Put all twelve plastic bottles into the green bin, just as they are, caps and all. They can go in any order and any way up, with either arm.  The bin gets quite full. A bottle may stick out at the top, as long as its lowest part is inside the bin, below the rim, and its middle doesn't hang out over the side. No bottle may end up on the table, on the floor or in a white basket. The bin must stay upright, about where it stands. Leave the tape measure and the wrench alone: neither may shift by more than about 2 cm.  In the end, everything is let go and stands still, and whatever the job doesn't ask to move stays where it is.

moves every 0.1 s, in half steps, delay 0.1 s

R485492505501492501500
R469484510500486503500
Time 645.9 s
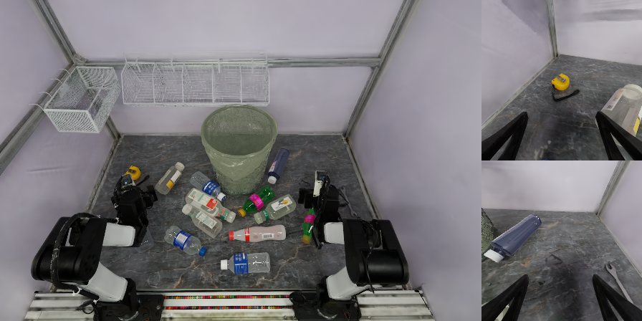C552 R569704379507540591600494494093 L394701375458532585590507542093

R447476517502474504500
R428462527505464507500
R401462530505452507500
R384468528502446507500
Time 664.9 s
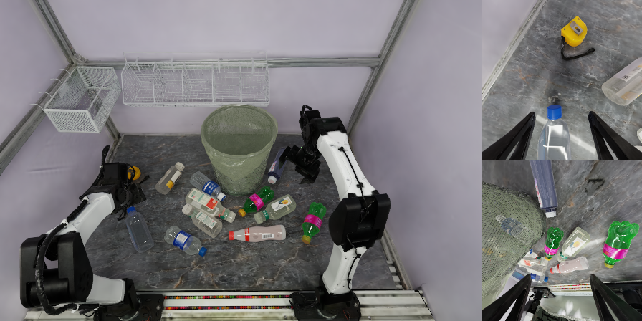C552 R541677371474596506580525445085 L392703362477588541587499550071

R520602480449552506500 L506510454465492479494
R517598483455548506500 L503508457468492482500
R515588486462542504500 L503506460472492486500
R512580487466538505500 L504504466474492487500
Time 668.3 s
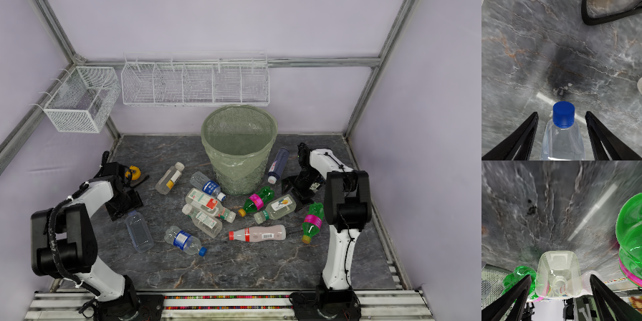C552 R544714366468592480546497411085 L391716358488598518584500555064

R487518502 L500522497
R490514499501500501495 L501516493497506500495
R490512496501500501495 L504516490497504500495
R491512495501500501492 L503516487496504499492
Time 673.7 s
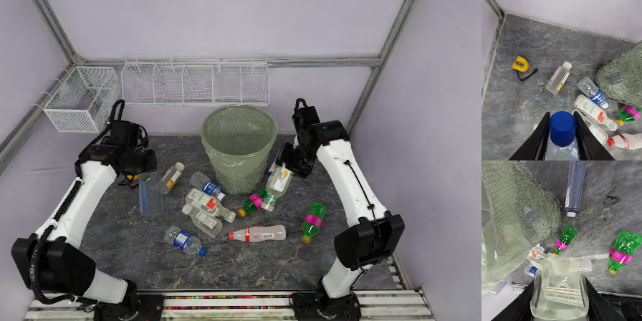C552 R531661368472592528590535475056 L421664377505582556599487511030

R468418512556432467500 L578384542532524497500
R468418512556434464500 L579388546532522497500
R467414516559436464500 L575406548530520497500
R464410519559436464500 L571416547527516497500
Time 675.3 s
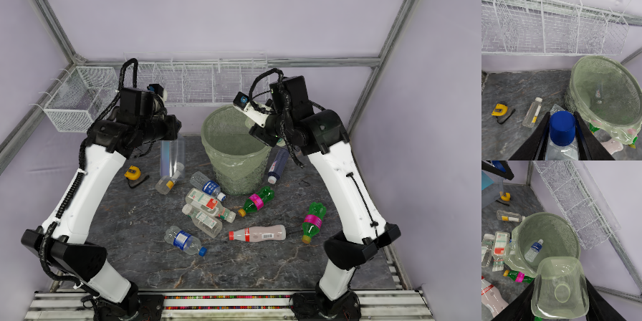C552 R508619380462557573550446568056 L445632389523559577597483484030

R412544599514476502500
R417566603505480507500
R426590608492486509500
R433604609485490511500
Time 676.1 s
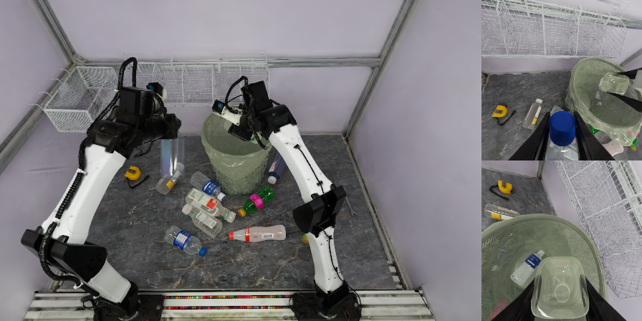C552 R491648406455565561538453579056 L445631389523558578597483484030

R488638529467502495500
R497634516470502489500
R502628507471500488500
R501624508475498486500
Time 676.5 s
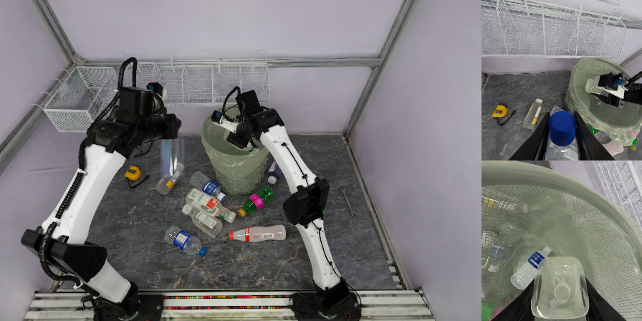C552 R490666410459576550537463585056 L445631389523558578597483484030

R501626511478496486500
R499624513479496487500
R501612511485496490500
R499602510488498492500
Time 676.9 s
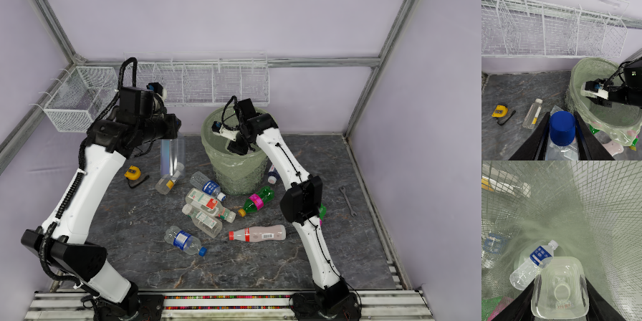C552 R490679410463583543534469589056 L445631389523558578597483484030

R498588509491498495500
R494560516
R490534520506500502500
R491520519507500504500
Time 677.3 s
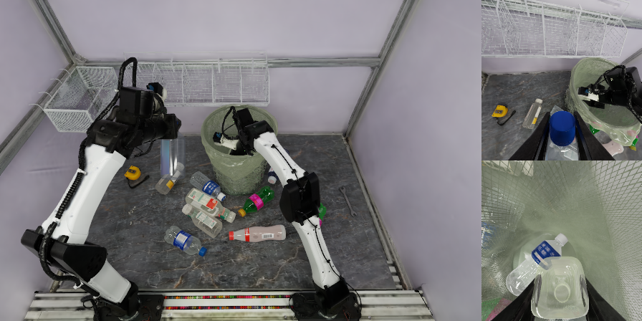C552 R491693409467588534531476592056 L445631389523558578597483484030

R491504519509500505519
R493500517507500504519
R494498513504500504512
R494496513504500504500
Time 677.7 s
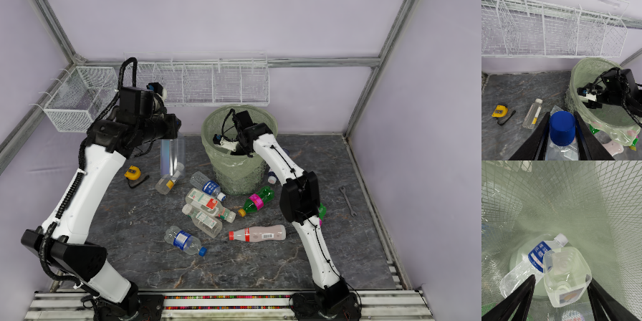C552 R491695409467588535530475592074 L445631389523558578597483484030

R495498512504500504500
R496498510
R496486510504504504500
R496472507503506505500
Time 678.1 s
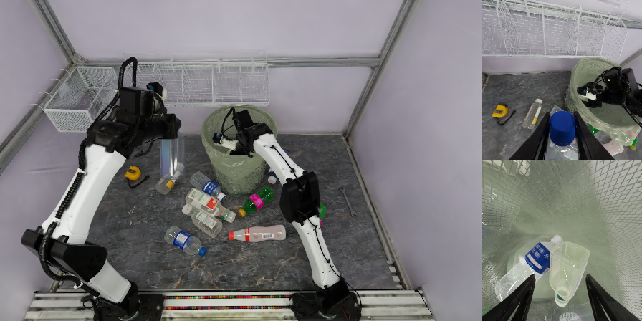C552 R491694411466586537531473591074 L445631389523558578597483484030

R496444507505512507500
R500424506506516508500
R511414494505520510500
R522424482499524510500
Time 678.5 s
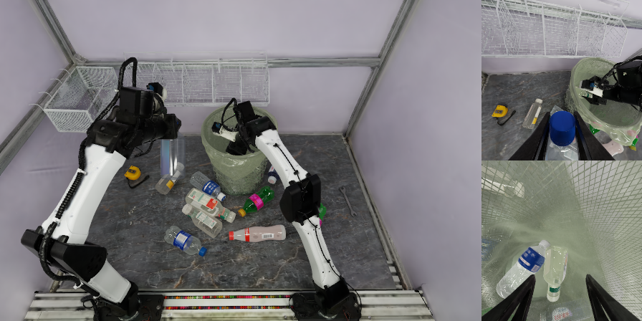C552 R489682414463581545535467588074 L445631389523558578597483484030

R532414464496526510500
R540376455502528513500
R546354436508528512500
R551354422509526511500
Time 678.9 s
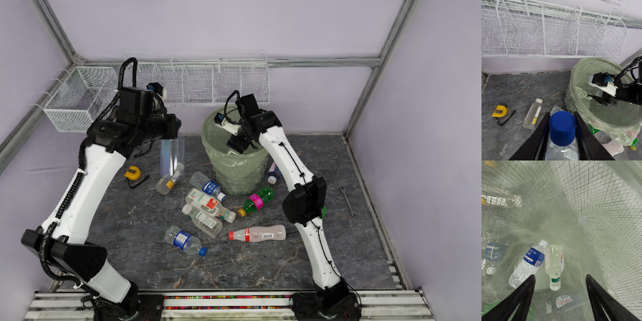C552 R493668411463578551546468582074 L445631389523558578597483484030

R551388412505522507500
R547424414500520503500
R532464427496514502500
R520486438496512499500
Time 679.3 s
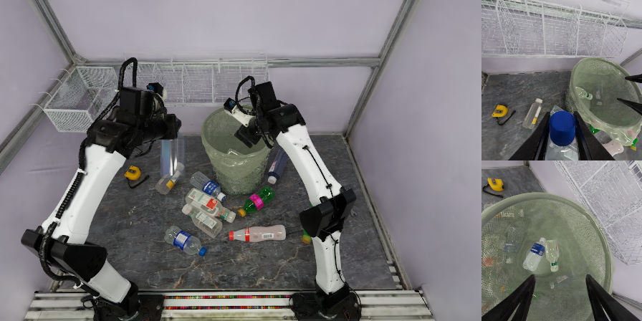C552 R502646399465572560556465575074 L445631389523559578597483484030

R508500461494508498500
R502502480497506500500
R498502493
R498504493
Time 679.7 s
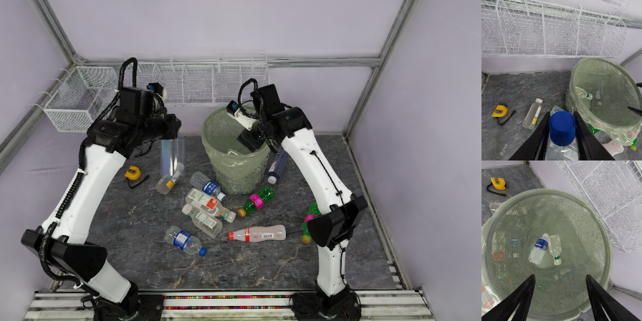C552 R504645393467573560558466574074 L445631389523559578597483484030

R498502493
R498502493
R497498495
R496494496
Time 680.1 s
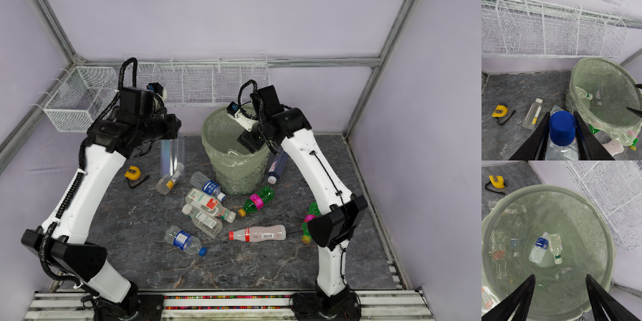C552 R504646393468574559559467574074 L445631389523559578597483484030

R499494499
R500496500
R500496500
hold
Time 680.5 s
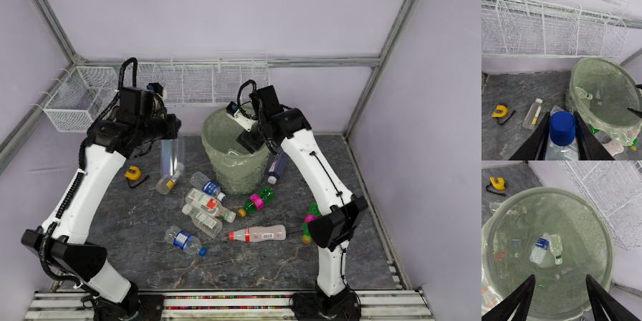C552 R503645392468573560559467573074 L445631389523559578597483484030

hold
hold
R503496484499498499500 L507488504507502495500
R507490471497498497500 L517474507512504492500
R511488448494496495500 L532450515522506485500
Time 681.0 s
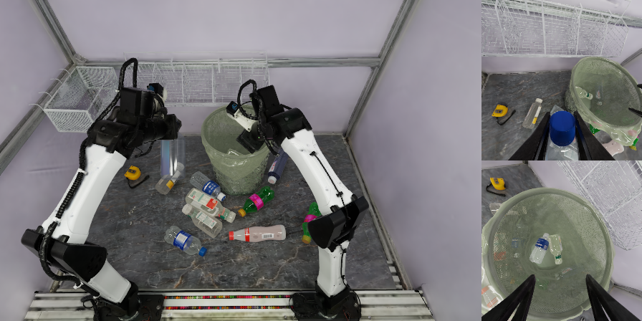C552 R503645392467573560559466573074 L445632389523559578597484484030

R516488431490496494500 L545424521533508478500
R520508414485494490500 L557402532538508472500
R523526408481492486500 L566388537542508468500
R522552402476490482500 L574382547540506466500
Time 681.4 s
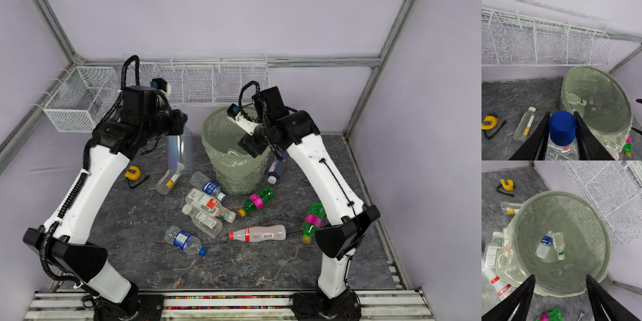C552 R505641382466574558557467575074 L452626392529549582595479479030

R521566404475488477500 L577378552540504464500
R518584407473484473500 L576394559533502465500
R516592413473480470500 L572412561528500469500
R514598421473478468500 L568446565521498476500
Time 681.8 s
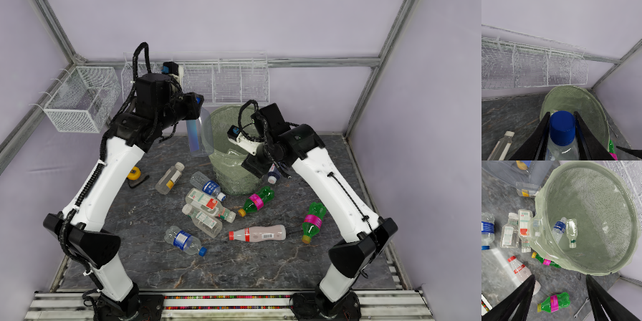C552 R507649367470582548550471582074 L465615401538533587591469472030

R513602428473476468500 L565474566516498482500
R510604434473474468505 L561508564511498491500
R510604437473472468505 L556528563507498495500
R511602440474470469505 L552554556502500504500
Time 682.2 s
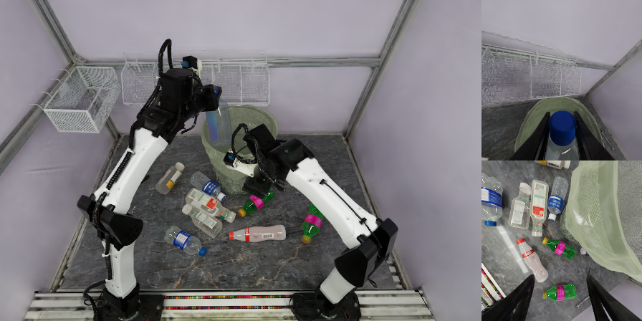C552 R507664357478591534536475590077 L478618412541528587589466469030

R511602443474468469500 L547572552499502510500
R511602446474468472500 L542586543494504516500
R507600450474468475500 L541592539491506519500
R506600454476468476500 L540594530490508520500
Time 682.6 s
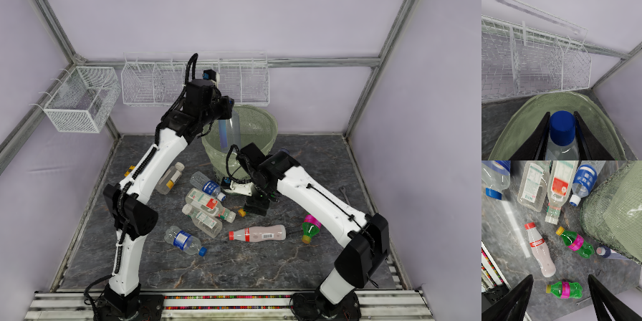C552 R509679348487597520520482596080 L486636420541538583590469470030

R502600456476470479500 L538598520487508521500
R502596459478472480500 L535596509486508519500
R503590460476474482500 L534590504485506516500
R503580463479476484500 L532578497487506515500
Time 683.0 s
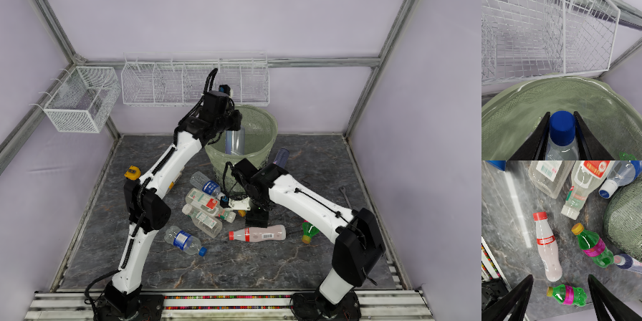C552 R509690343493599512508488599080 L492653423540549578592475469030

R504574466479478487500 L531568495489504512500
R505566467479482487500 L529560494492502509500
R507558468481484488500 L528552498495500509500
R505544473482488490500 L526546501498500506500
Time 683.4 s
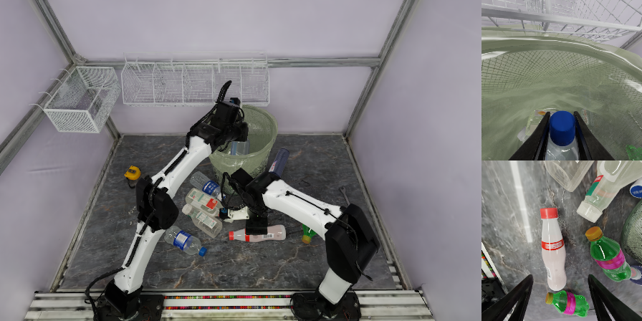C552 R509700339498600506498493600080 L499669421539559570592478468030

R508532475484490491500 L522548506498498506500
R507524480485492492500 L516536506
R510522480485494492500 L512528508
R510522480485494492500 L506512508
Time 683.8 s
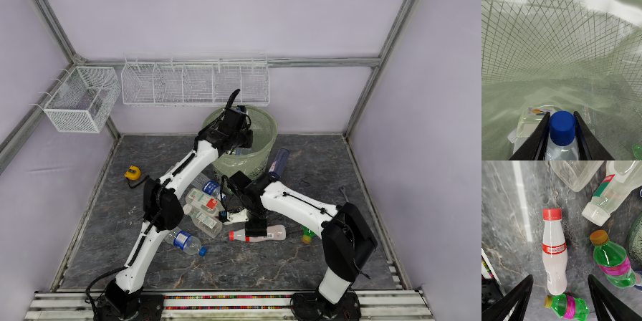C552 R508702339498600506495494600080 L503678420537563568592480467030

R511522478485494492500 L502502510
R511520478487496491500 L499502507501496499523
R510512482490498494500 L496504504500496500523
R508506488493498496500 L496504504500496500515
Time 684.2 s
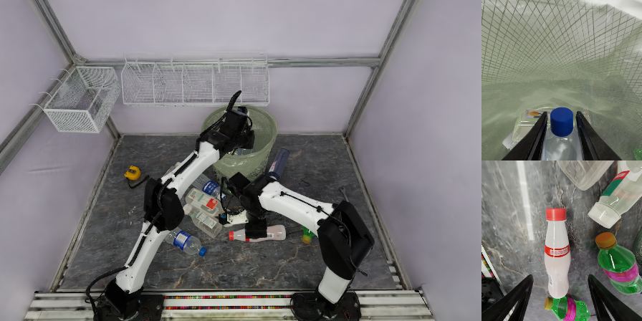C552 R508704338499600503494497600080 L504678420538562569592480467038

R507500493 L496504504
R504500496 L497504503
L497502503
L494488498
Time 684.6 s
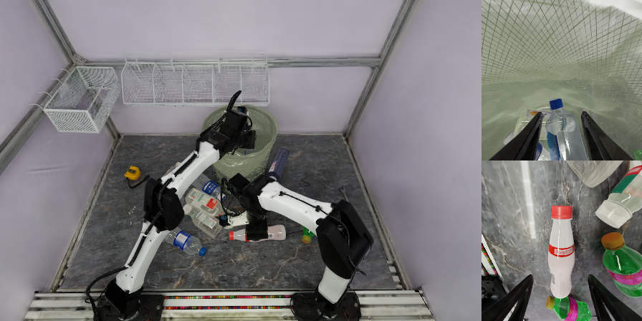C552 R509705336501600499492501600080 L503678421537562569593480468052

L488472492497502500500
L479446479
L473418468497504497500
L463394446496506496500
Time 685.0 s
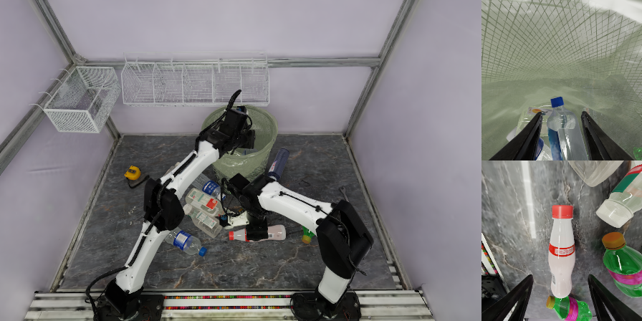C552 R509705336501600499492501600080 L502678420536564568593481469052

L450356426498508493500
L438326407501508490500
L429326397501508490500
L431362396499506492512
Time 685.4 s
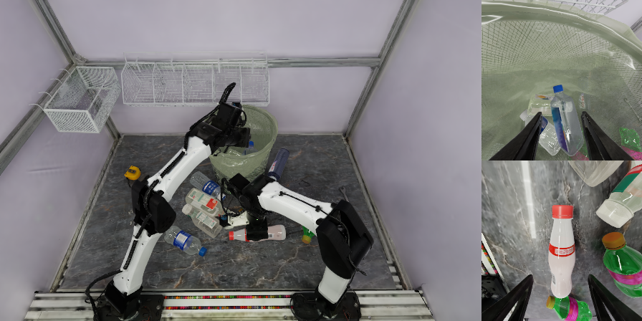C552 R509705336501600499492501600080 L498668412537567564593480468052

L437402402494506495512
L447438415493506496512
L456450429493506496506
L469462451496504496500
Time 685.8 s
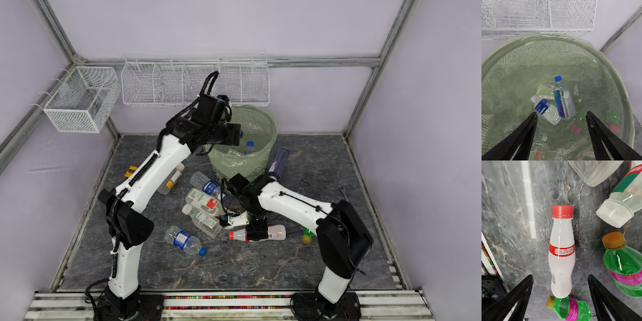C552 R509705336501600499492501600080 L488651397539567563592478467067

L480462469500504494500
L486466480502502494500
L486470482502502494500
L488464484502502494500
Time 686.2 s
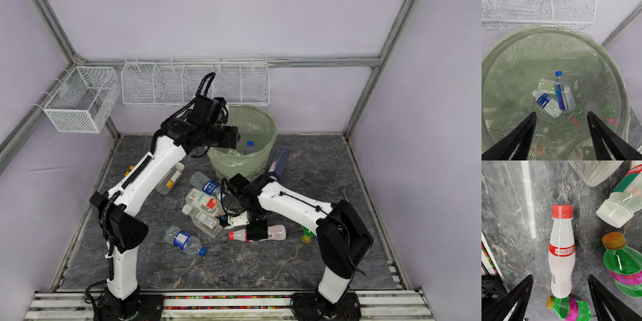C552 R509705336501600499492501600080 L486651394539569561592478467069

L489458485504502493500
L489456488507502493500
L492464491505502494500
L497480497
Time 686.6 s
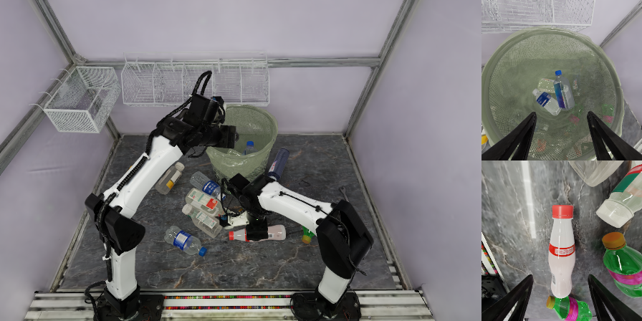C552 R509705336501600499492501600080 L485647392540567562591476466069

L501500501
L504510504
L504510504
L502510504
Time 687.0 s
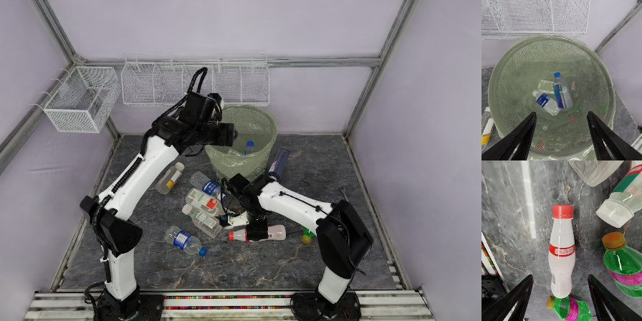C552 R509705336501600499492501600080 L484645392542566563591475466069

L502510504
L502512504
L502510504
L502510504
L502510504
L503510503
L501506501
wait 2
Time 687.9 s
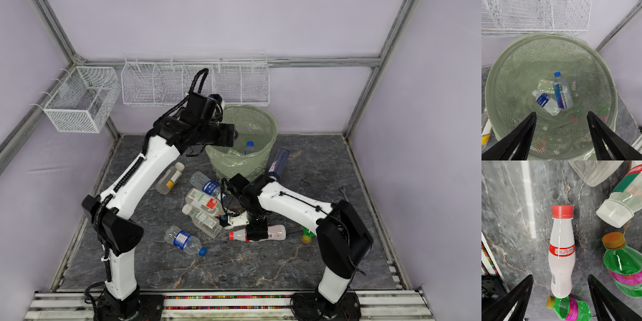C552 R509705336501600499492501600080 L485646392542567562591475466069

hold
R499516501 L484498497500502503500
R499530499 L470496495499504504500
R499546499 L444494491498506509500
R496556502 L428492482497508513500
R493554505 L409494473495510514500
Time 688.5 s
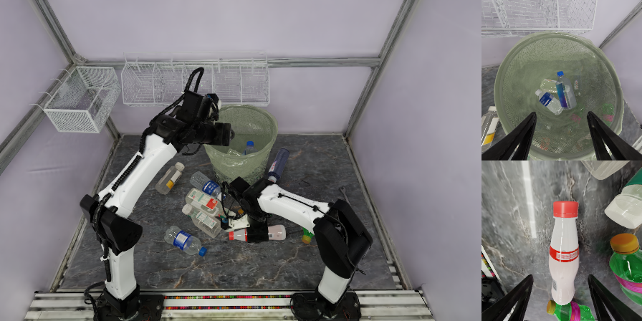C552 R510710335502600498492502600080 L480647393540568561591477466069

R491550508 L399490464494514516500
R486538509504502504500 L396498461491516516500
R488530508504502504500 L396508464491516516500
R491518508 L410530469487516518500
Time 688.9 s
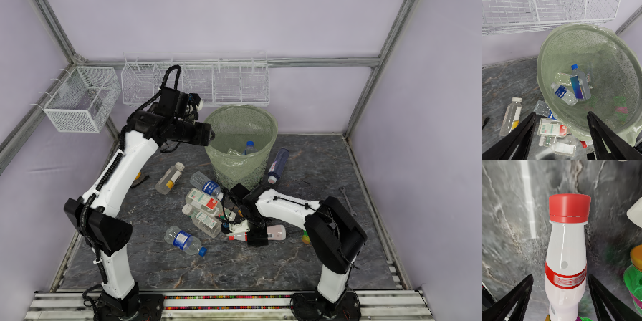C552 R510717335502600498492502600080 L463648393536574557592482465069

R492512506 L421544475484518518500
R492506503501500501495 L434558490484518518500
R496506502501500501495 L439574499481516518500
R497504500500502500492 L447598512477514520500
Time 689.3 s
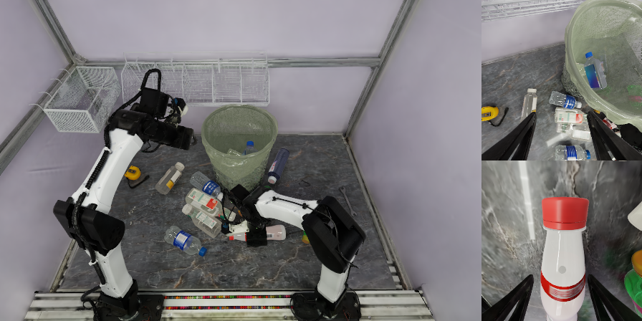C552 R510719336501600499493501600077 L449653392532580551592487462069

R497504500500502500492 L452618521473514521500
R497504500500500500492 L455626527471512520500
R497502500500500500492 L455622527474512520500
R499500499500500500492 L456610528477510520500
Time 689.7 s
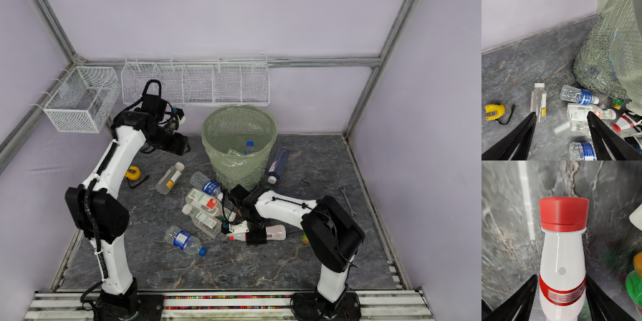C552 R510720336501600499493501600066 L440671398526588539591491460069

R499500499500500500492 L456598528481508518500
R499498499500500500492 L459588528484506518500
R499498499500500500492 L460584524485506516500
R500498500500500500492 L463576521487504518500
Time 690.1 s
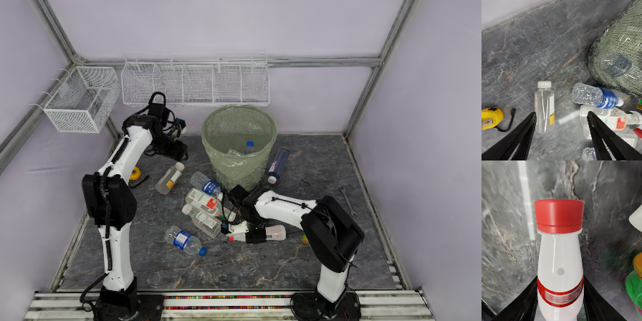C552 R509720336501600499493501600055 L435688403521594528591493458069

R500498500500500500492 L466570518488504516500
R497480503503498500492 L468562515490502515500
R499460504504498501495 L471556512491502513500
R494426513510496504506 L474546509492502512500
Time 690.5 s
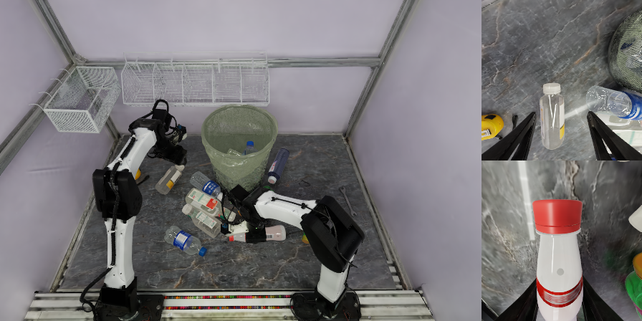C552 R509720336501600499493501600052 L431699406516596523590495457069

R490398520517494505500 L476540508494502510500
R486386525522494506500 L482524505496502507500
R489392522522494506500 L486512501498502506500
R501428511513494501500 L491504498
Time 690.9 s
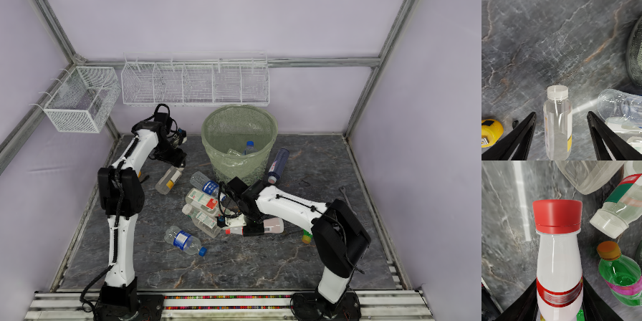C552 R506707339498600507492493599052 L428706408512597520590497457069

R510460504505496497500 L493500499
R513478498 L494500498
R508480499 L494502498
R504480504 L496504496
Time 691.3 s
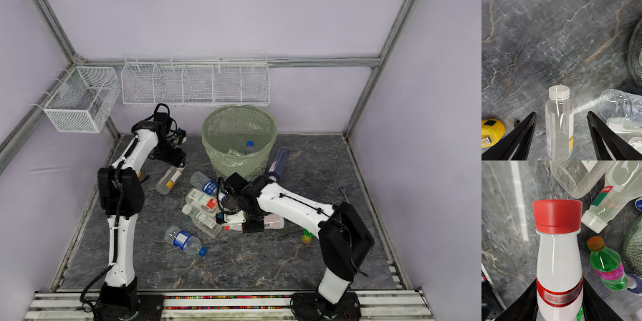C552 R506703339498600509491491599052 L427706408511597520590498457069

R503480505506498502500 L496504496
R500482506506498502500 L497504495
R502484504 L498504496
R500490503 L498502496
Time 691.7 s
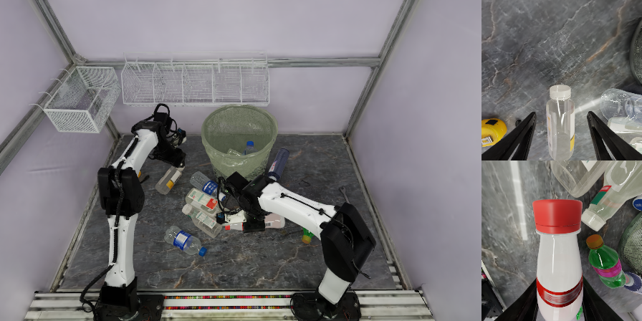C552 R507702340499600510490490599052 L427706408511597520590499456069

R500496503 L500502497
hold
hold
hold
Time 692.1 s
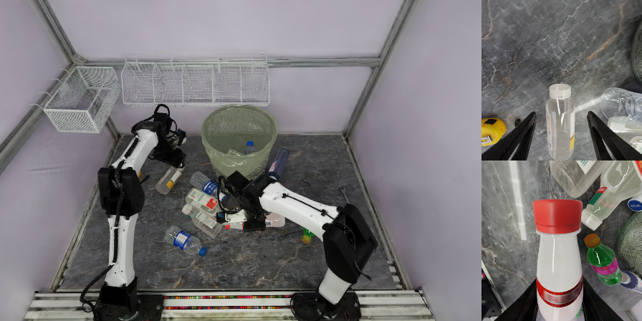C552 R507700340498599511489489599052 L427706408510598519590499456069

hold
R498482509504506504500 L500514506500498500500
R497464516508510509500 L498530511
R495434527512516516500 L498546517500496500500
R495414536517522520500 L499556523501494499500
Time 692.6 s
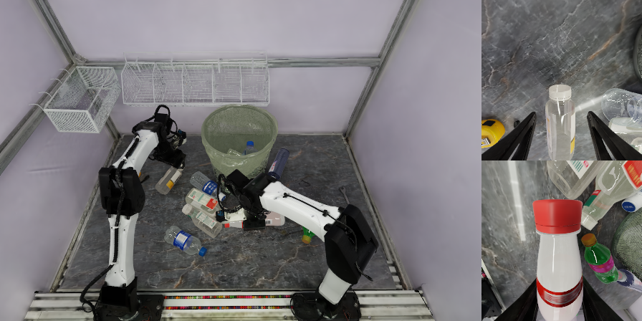C552 R506697341496599513490487599052 L427708408510598518590499456069

R496392544519530527500 L500556521
R497382548520534531500 L503554518
R497376551519538533500 L504546514
R496374553519538536500 L504540511
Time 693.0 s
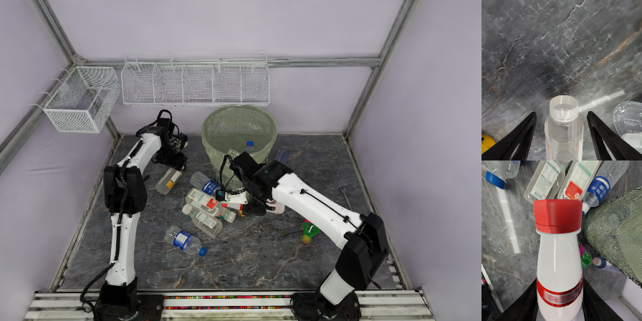C552 R505679349484595527506474596052 L427716411510598518590499457069

R492376554519538536500 L505528507
R492378554518536537500 L503520503
R489378560518536540500 L503516500500496500495
R487382569518534540500 L503516500499496499495
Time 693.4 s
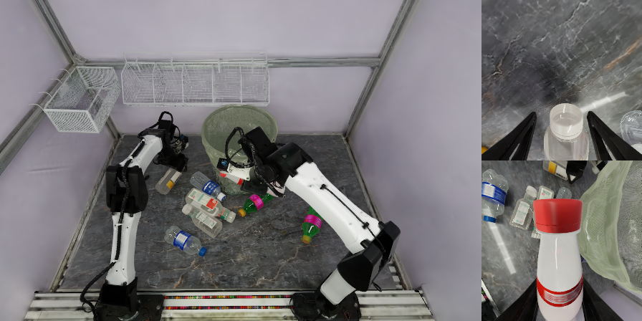C552 R504656357472586543528464589052 L427719412510598519590499457068

R481392579515534540500 L503516497499496499492
R475402585512532540500 L503514497499496499492
R470412588511530539500 L503512497499496499492
R471418590511528542500 L503514497499496499492
